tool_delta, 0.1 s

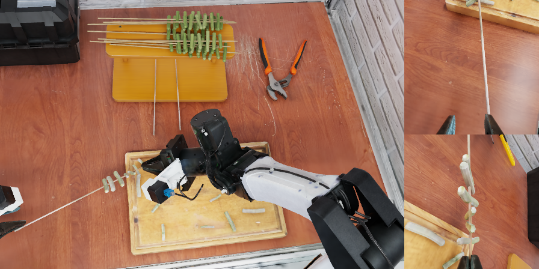R -35 780 269, -85 52 7, -37 -69 62, 1. L -282 767 153, 61 71 35, 48 2 -88, 27. Camera 872, 9 91 40, 99 -10 0

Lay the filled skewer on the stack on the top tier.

R502508500497501500499 L505505495498500498501
